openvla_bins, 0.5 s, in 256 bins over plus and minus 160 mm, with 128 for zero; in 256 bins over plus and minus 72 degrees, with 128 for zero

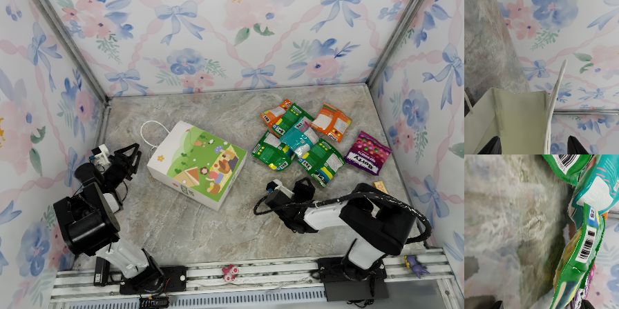R 252 111 1004, 36 -49 79, 18 -80 -57, 52. L -324 -14 966, 45 -72 52, 10 -54 -84, 45. Camera 970, -2 -49 -87

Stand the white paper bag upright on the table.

128 129 129 128 128 128 142 128 127 127 129 128 128 123
